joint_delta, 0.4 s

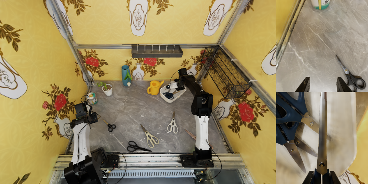R joints 2 139 127 -49 0 -99, 591 -281 89, 48 1 -88, 86 21 47, 22. L joints 22 57 43 -42 3 4, 249 403 149, 53 17 -83, 31 -95 0, 38. Camera -126 69 888, 63 1 -77, 0 -100 -1

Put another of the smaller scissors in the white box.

R501523474551485490478 L500500500500500500499
